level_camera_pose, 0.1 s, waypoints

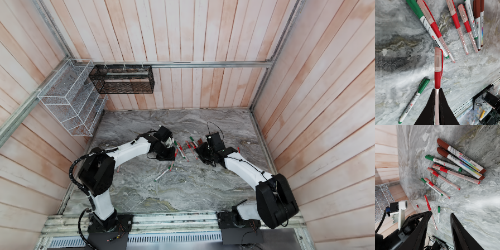R 56 777 431, -49 75 44, 53 66 -54, 42. L -83 822 418, 42 90 6, 90 -41 -14, 8. Camera 889, 0 78 63, 100 0 0
R514694358451575544553566446042 L479705355542590506590459486008

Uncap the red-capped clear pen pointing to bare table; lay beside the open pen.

R497693358453573549549568446042 L476700348562570465548430446000
